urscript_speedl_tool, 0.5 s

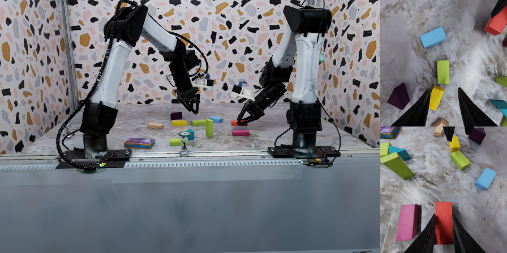R 188 313 1143, -70 71 8, 12 1 99, 29. L 9 282 1202, 32 94 12, 38 -1 -93, 50. Camera 347, 0 28 96, 100 0 0

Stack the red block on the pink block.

speedl(in_tool([0.022, -0.091, -0.028, 0.05, 0.01, -0.05]), a=5) # right
rq_move(255) # right
speedl(in_tool([0.000, 0.000, 0.000, 0.00, 0.00, 0.00]), a=5) # left
rq_move(119) # left
